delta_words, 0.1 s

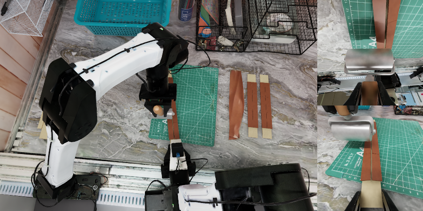R 28 709 124, -7 42 90, 100 -1 8, 29. L -18 623 216, 2 89 -45, 100 -6 -5, 22. Camera 721, -3 93 36, 100 4 0

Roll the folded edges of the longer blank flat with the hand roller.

R right 0 close 29 L right 45 down 12 near 30 tipnear 8 ccw 7 tipleft 3 close 22
